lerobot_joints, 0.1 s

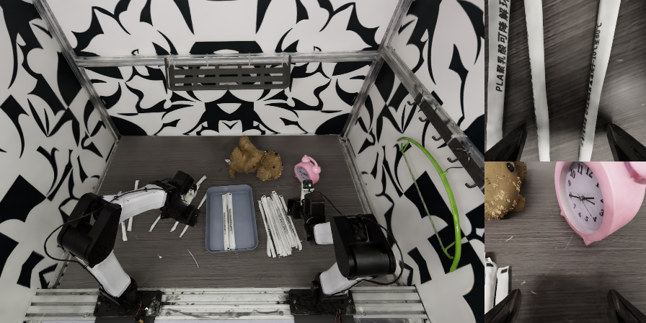R joints 3 89 19 34 4 1, 352 -297 31, 81 -3 -59, -1 -100 3, 84. L joints -25 100 57 -37 -1 -5, 289 167 14, 14 -5 -99, -36 -93 0, 78. Camera -144 -61 894, 63 0 -78, 0 -100 -1
{"right_j1.pos": 3.1, "right_j2.pos": 89.2, "right_j3.pos": 19.0, "right_j4.pos": 34.4, "right_j5.pos": 4.3, "right_j6.pos": 1.2, "right_grip.pos": 100, "left_j1.pos": -24.7, "left_j2.pos": 99.6, "left_j3.pos": 57.3, "left_j4.pos": -36.9, "left_j5.pos": -1.4, "left_j6.pos": -4.7, "left_grip.pos": 92}

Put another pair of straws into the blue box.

{"right_j1.pos": 3.1, "right_j2.pos": 89.2, "right_j3.pos": 19.0, "right_j4.pos": 34.4, "right_j5.pos": 4.3, "right_j6.pos": 1.2, "right_grip.pos": 100, "left_j1.pos": -24.7, "left_j2.pos": 99.9, "left_j3.pos": 57.0, "left_j4.pos": -35.9, "left_j5.pos": -1.4, "left_j6.pos": -3.9, "left_grip.pos": 93}
